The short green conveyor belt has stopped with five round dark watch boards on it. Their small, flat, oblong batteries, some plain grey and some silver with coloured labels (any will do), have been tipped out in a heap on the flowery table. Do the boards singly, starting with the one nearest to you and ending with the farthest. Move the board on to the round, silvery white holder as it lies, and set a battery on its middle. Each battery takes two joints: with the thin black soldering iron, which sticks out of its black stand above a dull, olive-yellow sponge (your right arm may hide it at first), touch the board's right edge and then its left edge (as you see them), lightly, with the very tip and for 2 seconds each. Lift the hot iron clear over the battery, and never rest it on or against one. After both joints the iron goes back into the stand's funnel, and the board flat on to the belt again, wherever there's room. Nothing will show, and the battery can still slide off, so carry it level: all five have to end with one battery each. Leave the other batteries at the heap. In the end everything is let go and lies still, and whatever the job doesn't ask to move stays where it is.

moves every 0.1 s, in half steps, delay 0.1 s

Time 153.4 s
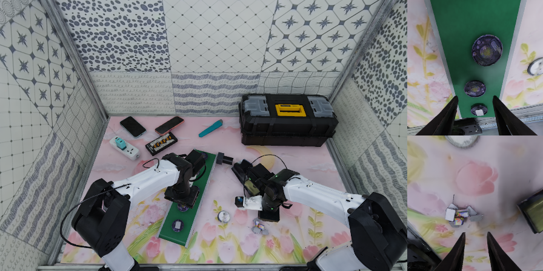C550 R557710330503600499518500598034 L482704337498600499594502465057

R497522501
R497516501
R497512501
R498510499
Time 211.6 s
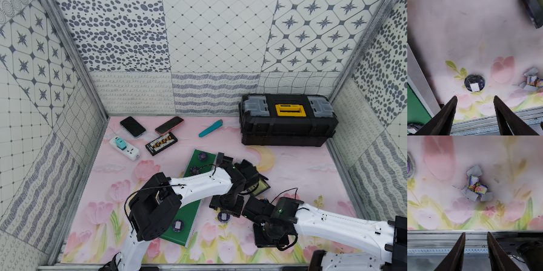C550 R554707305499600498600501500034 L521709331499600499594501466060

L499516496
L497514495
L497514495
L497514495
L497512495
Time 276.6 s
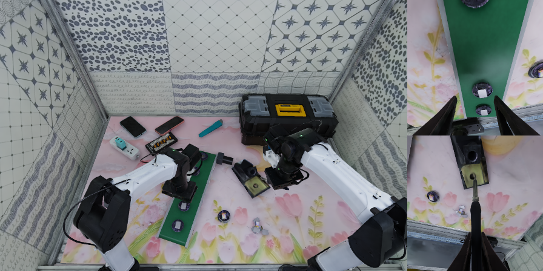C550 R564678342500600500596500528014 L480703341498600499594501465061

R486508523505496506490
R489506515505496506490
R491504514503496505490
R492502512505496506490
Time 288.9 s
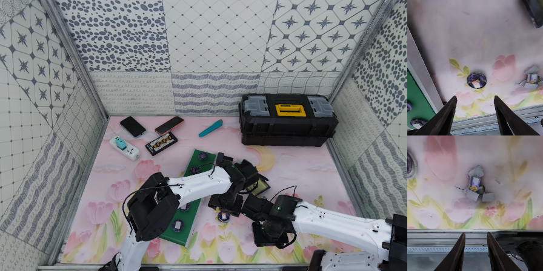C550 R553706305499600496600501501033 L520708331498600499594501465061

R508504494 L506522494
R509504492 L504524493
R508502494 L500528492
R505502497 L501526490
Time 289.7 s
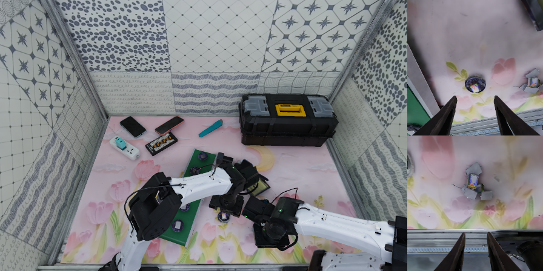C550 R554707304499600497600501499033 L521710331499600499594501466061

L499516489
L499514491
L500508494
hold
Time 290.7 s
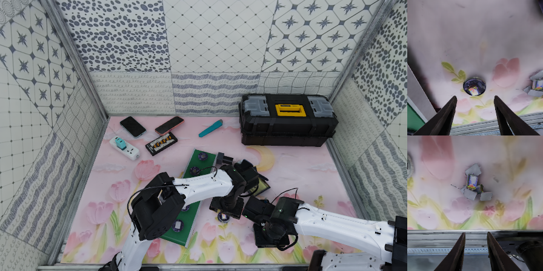C550 R554707304499600497600501499033 L522713330498600498594501466061

L499522510
L499518510
L500516506
L501516504
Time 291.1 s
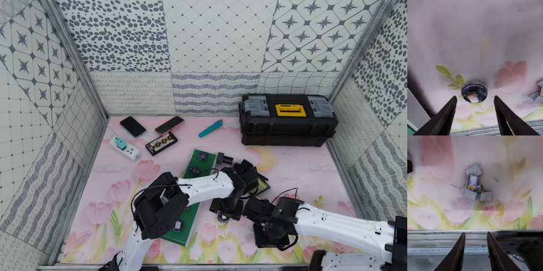C550 R554707304499600497600501499033 L522717330498600498594501466061

L501514503
L501510503
L501506503
L499502504
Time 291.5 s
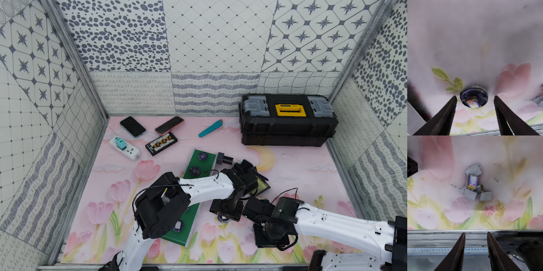C550 R554707304499600497600501499033 L522719330498600498594501466061

L499502504
L497502503
L497502503
L497502503
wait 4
L499500502500502500481
L499500502502502501481
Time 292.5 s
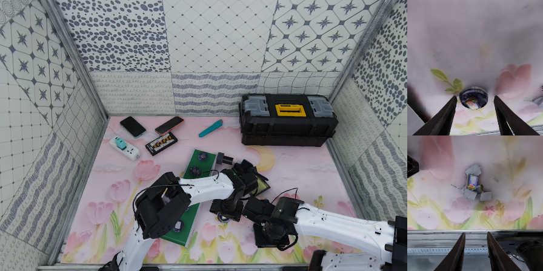C550 R554707304499600497600501499034 L522719330498600498594501466056

L499500502502500501490
hold
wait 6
L500484500500500500489
L500468500500500500489
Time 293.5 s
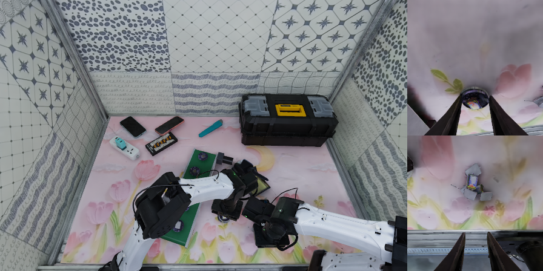C550 R554707304499600497600501499034 L522719330498600498594501466044

L500438500500500500490
L499410502500500500490
L484396518503500499490
L461392530
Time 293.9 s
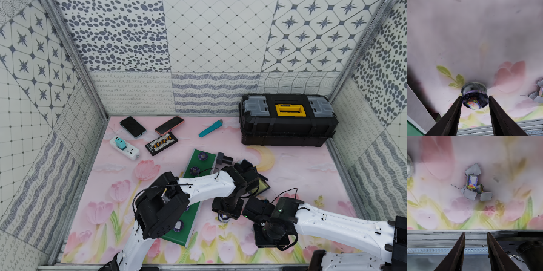C550 R554707304499600497600501499034 L522715331497600497594502466043

L434414542
L422436553
L431458547
L432470542
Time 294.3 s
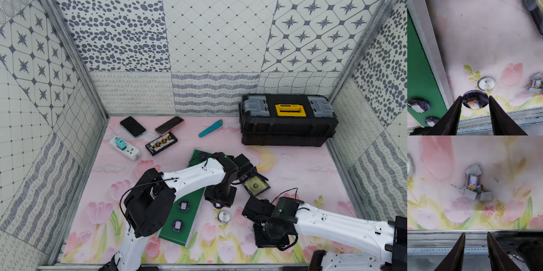C550 R554707304499600497600501499034 L514706338497600498595502469043

L431476539500508500490
L438474537501508498490
L439474541501506496490
L444474537504506495490
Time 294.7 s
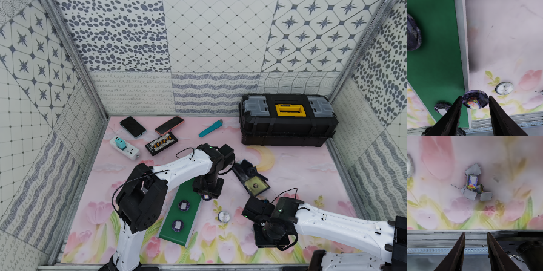C550 R554707304499600497600501499034 L504706346496600497595503469043

L449476534504508495490
L468474521504508495490
L481480519504508493490
L487488515506506494490
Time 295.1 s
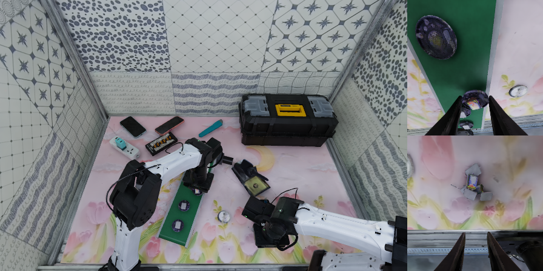C550 R554707304499600497600501499034 L496706351496600496595503468043

L484492516506504494490
L486490517504502495490
L495488515506502494490
L501492511506502494490
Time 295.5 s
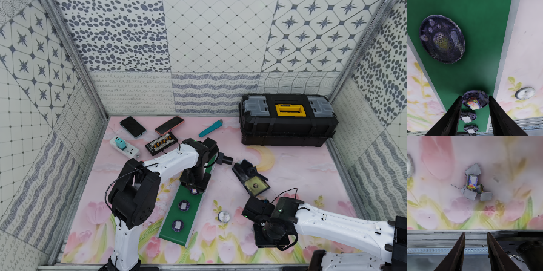C550 R554707304499600497600501499034 L493708352496600496594503467043

L504496508506502494490
L503494505504502495490
L504494508504502495490
L504496508504502495490
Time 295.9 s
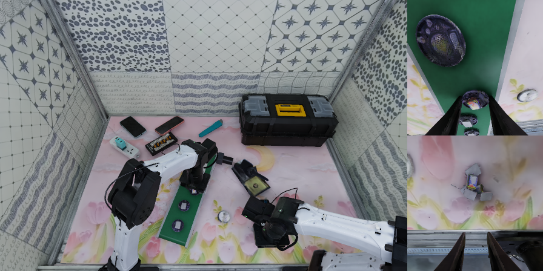C550 R554707304499600497600501499034 L493710352496600496594502466043

L504496508504502495490
L502496507504500495490
L503496505
L503496505
L503496505
L503496505
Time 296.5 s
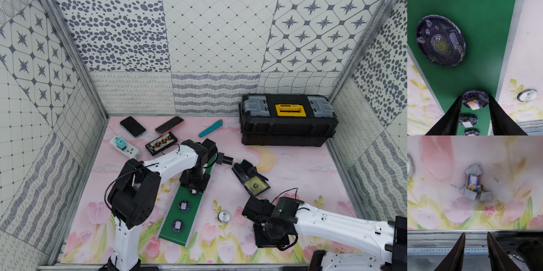C550 R554707304499600497600501499034 L493710352496600497594502466043

L503496505
L501496504
L501496504
L501496503
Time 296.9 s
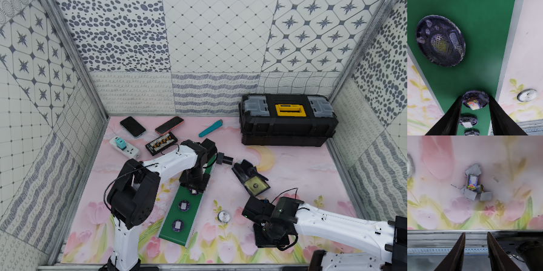C550 R554707304499600497600501499034 L493710352497600497594502466043

L501496503
L501496503
L501496503
L501496503
L501496503
L501496503
L501496503
L501496503
L501496503
hold
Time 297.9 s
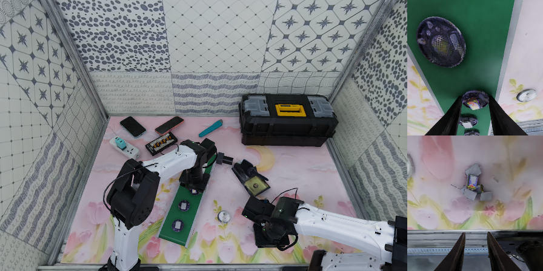C550 R554707304499600497600501499034 L493710353498600498594501466043

L499496497
L499496496
L499498496
L499498496
L499498496
L499498496499502502515
L499498496499502502515
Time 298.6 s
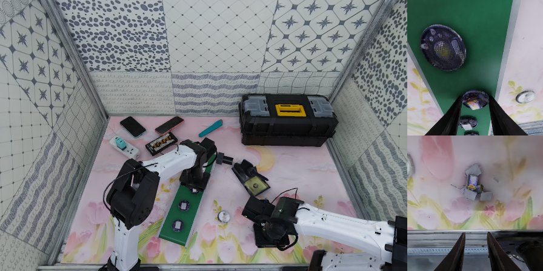C550 R554707304499600497600501499034 L493710354499600498594501466045

L499498497499500502511
L499498497
hold
hold
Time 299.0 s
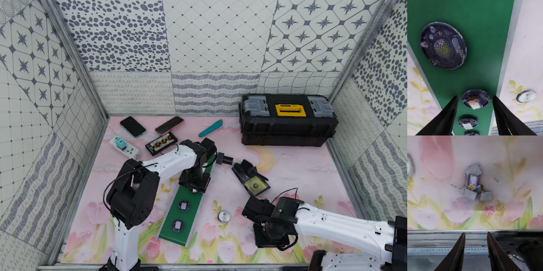C550 R554707304499600497600501499034 L493710353498600498594501466056

R501500503500492500500 L499484502
R503500505500486500500 L501470503
R504502508500470500496 L501456503
R507502513500458500500 L501448503
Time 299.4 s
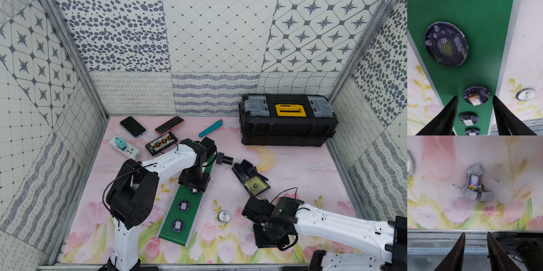C550 R554707304499600497600501503033 L493708353498600498594501466056

R506502514500448500500 L498456514
R509504518500444500500 L495466528
R507504517500446500500 L496482553
R505504516500448500500 L492504571494500505500
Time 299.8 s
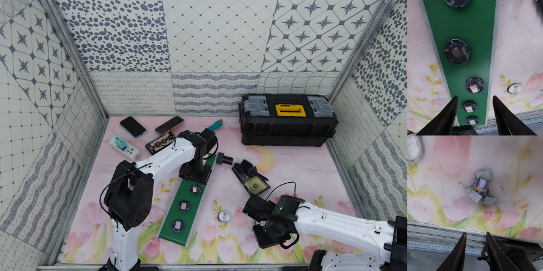C550 R555707306500600497597501526030 L494698357500600502594500466056

R507504513500454500500 L487526574490502505500
R506504514500452500500 L487536569487504507500
R507504517500448500500 L488532565487504507500
R506504514500460500500 L493526542490504505500
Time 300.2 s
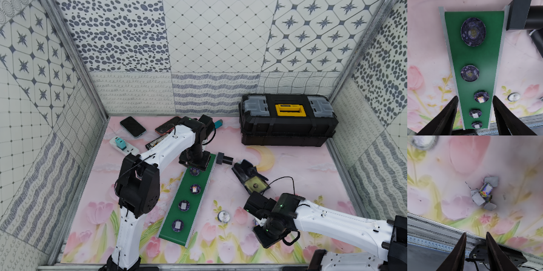C550 R555707308500600497588501547030 L493697371500600502594501467056

R506504514502456501500 L493538515490504505500
R506502514502452501500 L492550491488504505500
R507504517500446500500 L496552492491502503500
R509504518500442500500 L497554495491502503500
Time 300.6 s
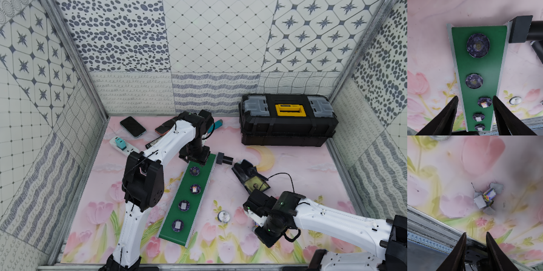C550 R556708310501600497576501565030 L493698375499600501594501466056

R509504519500440500500 L500544500493500502500
R507504519501440503500 L503538503
R507504519501438503500 L501538503
R507504519500438500500 L501538503
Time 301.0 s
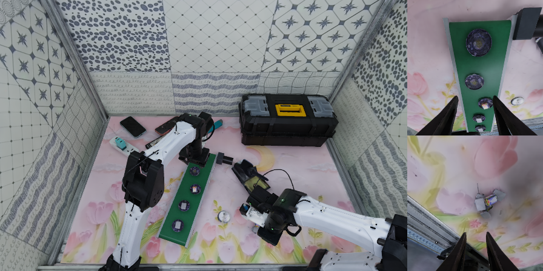C550 R557708312501600497555502583030 L492699374499600500594501466056

R507504517500438500500 L501538503
R507504517500438500500 L501538503
R507502519499438502500 L500534500
R507502519499438502500 L500522500
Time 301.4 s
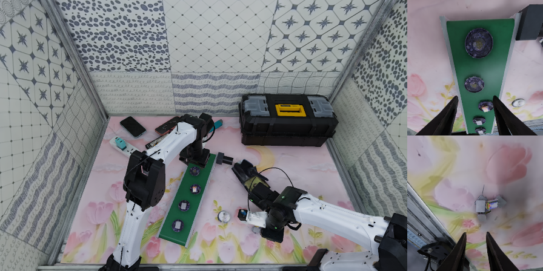C550 R558709314502600497529502596030 L493702374498600499594502466056

R505502518499444502500 L498510499
R501500517499450502500
R498506512501464503500
R497510510501478503500
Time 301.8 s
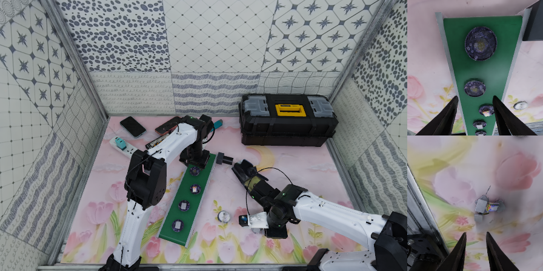C550 R559710316503600498504502600030 L492704375498600498594502466056

R498514508501488503500
R501516504
R501516503
R501516503
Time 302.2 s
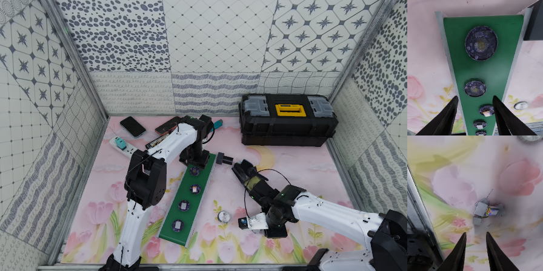C550 R558711317503600499497501600030 L492704375497600498594502466056

R501512503
R502508501
R501504503
R504502501
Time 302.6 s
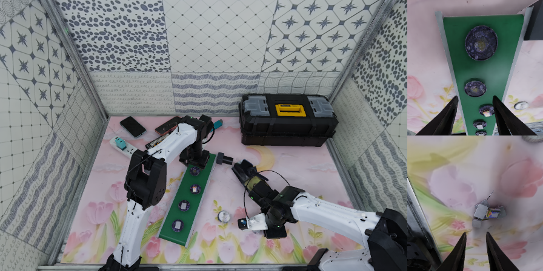C550 R558713317503600499496501600030 L492704375497600498594502466056

R504502501
R504502499
R503502499
hold
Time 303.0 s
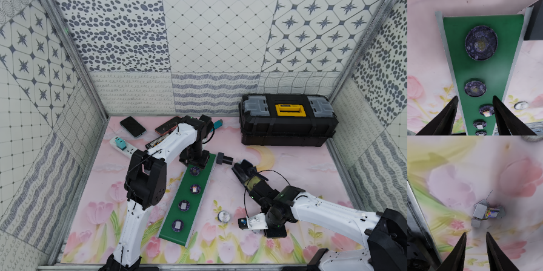C550 R558713318503600499496501600030 L492704375497600498594502466057

hold
hold
hold
R498512499 L501510498
R500520500 L501520498
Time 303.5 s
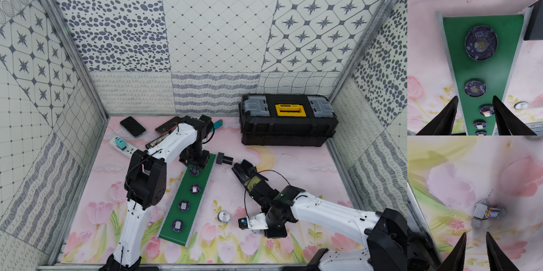C550 R559713318503600499496501600030 L492704375497600498594502466057

R498522499 L500522500
R495518503 L504518508
R492514504 L505514510505500497500
R492514504 L505514510505500497500
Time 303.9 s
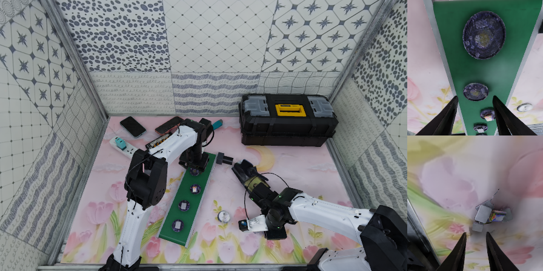C550 R559717317504600498496502600030 L491708373496600496594502466057

R493516502 L503516509
R492516504 L505516510
R492514504 L505514510
R492508504 L503510509
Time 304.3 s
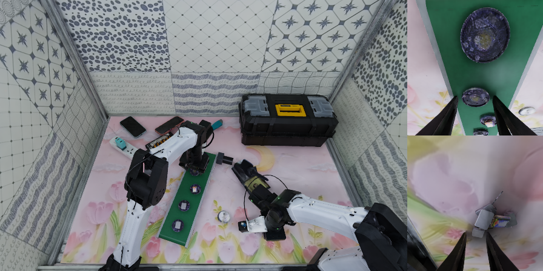C550 R559719317504600498496502600030 L492710373497600497594502466057

R492502504 L504506508
R495500503 L504504508
R496500501 L502504507
L504504508
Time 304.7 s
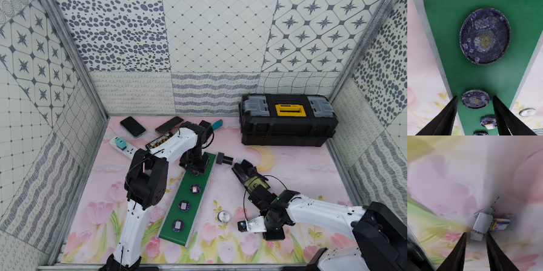C550 R559720317503600498496502600030 L492711374497600497594502466057

L502504507
L502504507
L503504505
L501504504
L501500503
L501498503
R500500500500500500481 L501498503501500498476
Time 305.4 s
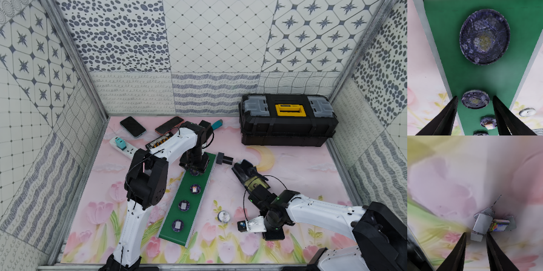C550 R558720317502600498496502600030 L492711374497600497594502466057

R500500500500502500481 L501498503500500500476
R500500500500500500490 L497498497497500501487
L495498494497500501490
L495498494497500501490
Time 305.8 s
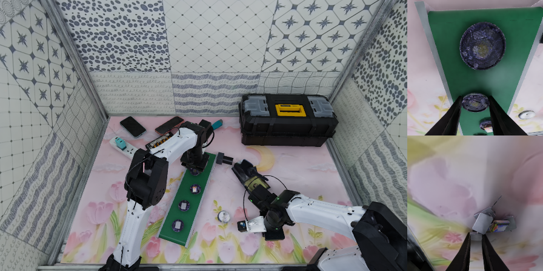C550 R558720317502600498496502600016 L493711375499600499594501466043

L495498494497500501490
R500484500500502500506 L495498494
R500470500 L495498494
R501454498 L495498494
R498442499 L497498495
R498452499502512501500 L497498495
R502468494500524500500 L497498495
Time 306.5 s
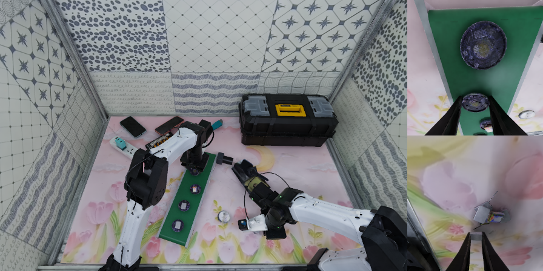C550 R558715317502600499497501600016 L492711375499600499594501466043

R504480493499538497500 L497484495
R504482495498548499500 L497470495
R499480496502554501500 L499454497
R497478497504558501500 L504440508
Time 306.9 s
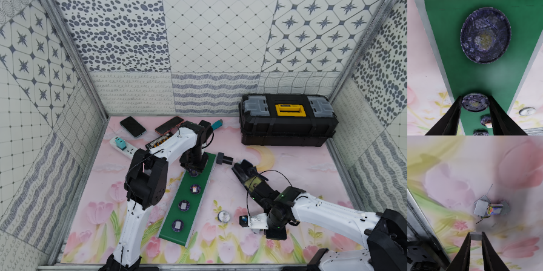C550 R560714316503600497513503599016 L491710373497600496594502466043

R497480497504558501500 L513444498505500497490
R497482495502558501500 L521452481
R497482495502554501500 L535470456
R497482497504550501500 L550474440508500496490
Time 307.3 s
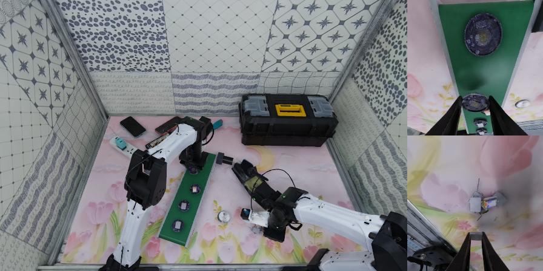C550 R561712315503600496539502592016 L491705372496600494594502466043

R495484496504544501500 L559476433510498495490
R495484496504542501500 L565476441513496492490
R497486497504540501500 L564478449516492490490
R497486497504540501500 L564482449516492490490
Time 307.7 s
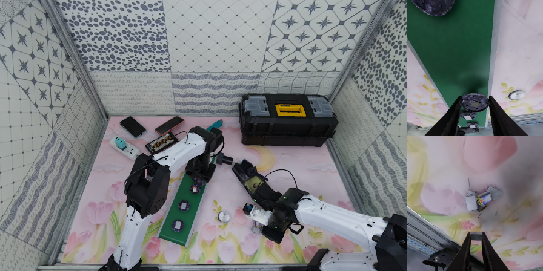C550 R561712314502600496558502582016 L498706359493599492593503462043

R499486497504540501500 L566484445514492490490
R499488496502540501500 L568484444514492490490
R499488496502540501500 L566484443514490488490
R500488494502538501500 L567484441514490488490
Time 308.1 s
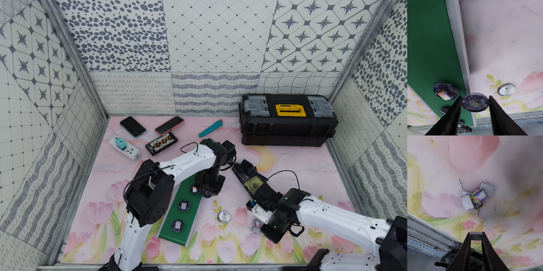C550 R561711313501600496572501569016 L506707347493599492592504462043

R498488493502538501500 L565484441514490488490
R500488494502536501500 L565484447512490487490
R499490496502528501500 L551482466512490489490
R499490496502530501500 L544482474510490488490
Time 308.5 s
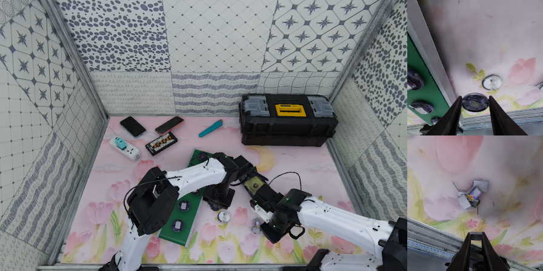C550 R561710312501600496583502556016 L514708335493600494592504462043

R499490496502530501500 L539482477510492488490
R499490496503528499500 L537484476510492488490
R501492496503526499500 L534482477509494490490
R501492496503520499500 L532478485510494488490
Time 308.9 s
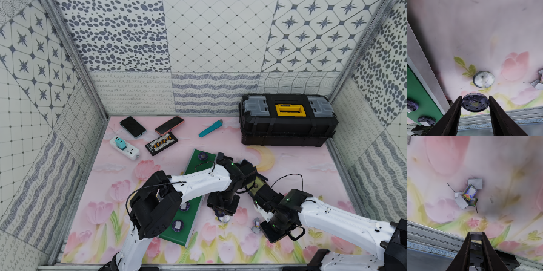C550 R561710312500600496590502544016 L517709330493600494593505463043

R501490498504524499500 L526484498510494488490
R501490496504526499500 L520490504510494488490
R501490496504532499500 L517494505508496488490
R503492497503526499500 L517492507507496490490
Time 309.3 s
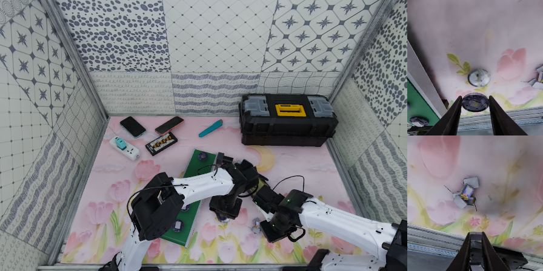C550 R561709311500600496594502534016 L519710328493600495593505464043

R504492495503534499500 L518490508510496488490
R504492493503540499500 L520492509510496488490
R504492493503540499500 L519492506507496490490
R504492493503534499500 L518488508507496490490
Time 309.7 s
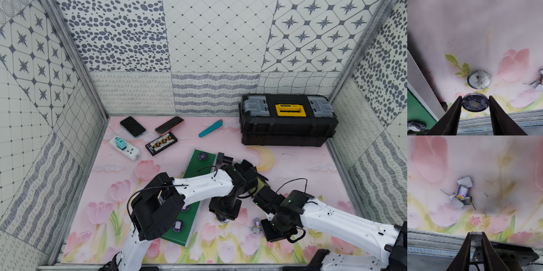C550 R562709310499600497598502519015 L519712328493600495593504465043

R506494495503524499500 L518486508507496490490
R505494497503514499500 L517486507507498490490
R505496497503508499500 L517486505507498492490
R503496499 L515486505507498492490
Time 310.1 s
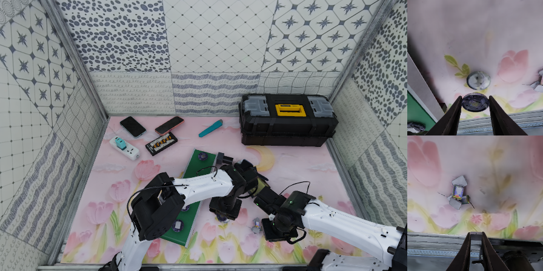C550 R562708309498600496600502508015 L519712328494600495593504465043

R503496499 L513484504507498492490
R503494499 L511484504506498494490
R503496499 L508488502504498495490
R504498501 L504494501
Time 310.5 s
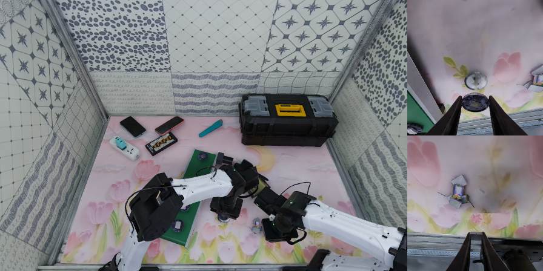C550 R562708309498600497600502506015 L521711329497600497594502466043

R503500503
R503500503
hold
hold
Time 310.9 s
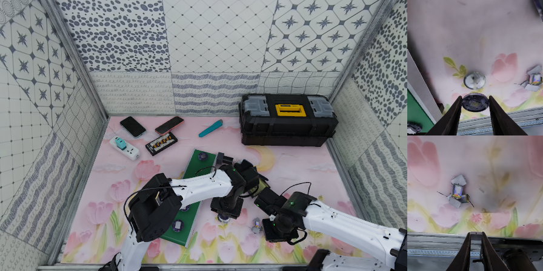C550 R562708309498600497600502506015 L521710329498600498594501466043

hold
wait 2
L498508506
L499516510
L499524516
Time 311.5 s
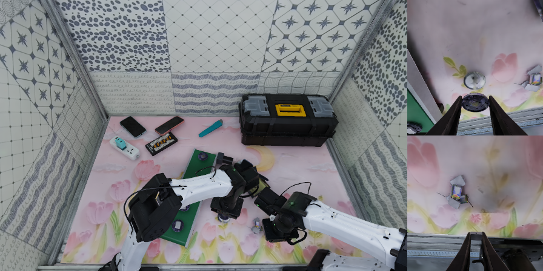C550 R562708309499600498600501506015 L521710329498600498594501466043

L498534518
L497534516
L494542513
L494546506498504506490
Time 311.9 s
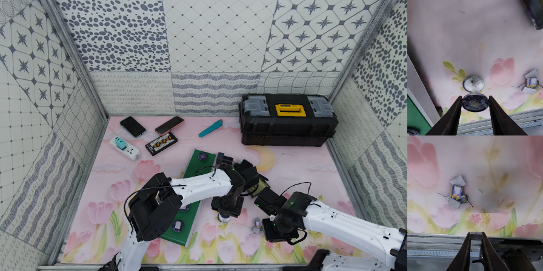C550 R562708309499600498600501506015 L522711331501600499594499467043

L492548504498504506490
L492546504498504506490
L495542503498502506490
L498542499498502506490
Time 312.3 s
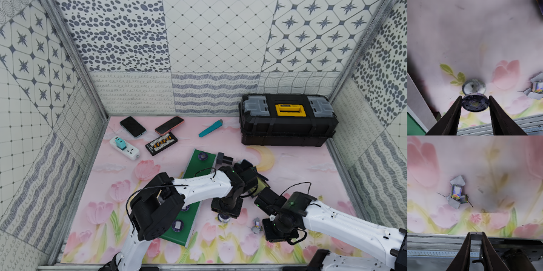C550 R562708309499600498600501506015 L522714331500600500594500467043

L499540497498502506490
L497536497496502505490
L494532498496502505490
L494528498496502505490
